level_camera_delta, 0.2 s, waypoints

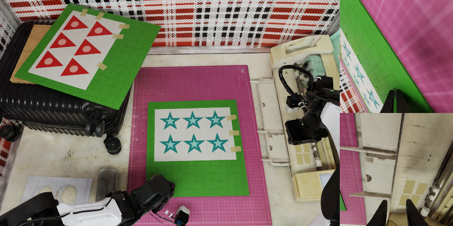R 361 810 319, 1 100 0, 99 -1 14, 30. L -30 883 198, 48 75 46, -54 66 -52, 3. Camera 902, -3 89 46, 100 4 0

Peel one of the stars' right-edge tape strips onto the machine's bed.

R408503497498406500509 L496505497498501504499
